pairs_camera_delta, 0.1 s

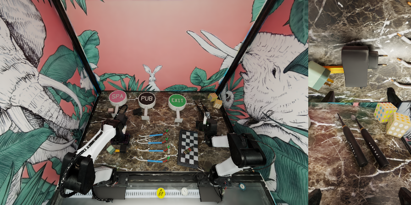R 387 143 952, 22 -35 91, 97 1 -23, 97. L -203 266 812, 1 63 78, 100 2 -3, 64. Camera 892, 1 -64 -77

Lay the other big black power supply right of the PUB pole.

R: position x=+0 y=+0 z=+0 | L: position x=-6 y=+10 z=-8 rotation rx=-1.2 ry=-2.5 rz=-1.3 grip=+1
